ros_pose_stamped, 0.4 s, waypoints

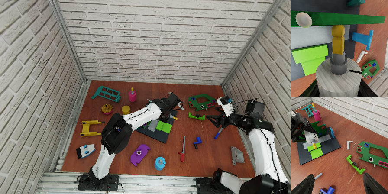R 306 -282 251, 64 54 -55, 65 -76 0, 80. L 367 -44 126, 45 -18 -88, 80 -35 48, 53. Camera -111 93 905, 61 -2 -79, 2 -100 4
right_pose: {position: {x: 0.3060, y: -0.2821, z: 0.2510}, orientation: {x: -0.826, y: -0.304, z: -0.446, w: 0.164}}
right_gripper: {position: 0.0805}
left_pose: {position: {x: 0.3672, y: -0.0443, z: 0.1256}, orientation: {x: 0.810, y: 0.530, z: 0.141, w: 0.206}}
left_gripper: {position: 0.0528}

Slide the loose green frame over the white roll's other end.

right_pose: {position: {x: 0.3060, y: -0.2820, z: 0.2511}, orientation: {x: -0.826, y: -0.304, z: -0.446, w: 0.164}}
right_gripper: {position: 0.0809}
left_pose: {position: {x: 0.3677, y: -0.0485, z: 0.1162}, orientation: {x: 0.810, y: 0.528, z: 0.136, w: 0.214}}
left_gripper: {position: 0.0410}
